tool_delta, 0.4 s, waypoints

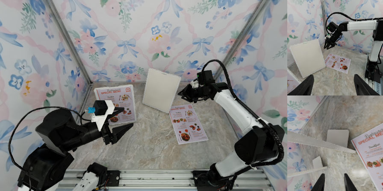R 242 579 469, -46 77 45, 72 62 -32, 32. L -65 371 199, 85 16 50, 50 0 -86, 69. Camera 797, 0 78 63, 100 0 0

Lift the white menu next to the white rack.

R545580552453506556499 L500500500500500500501
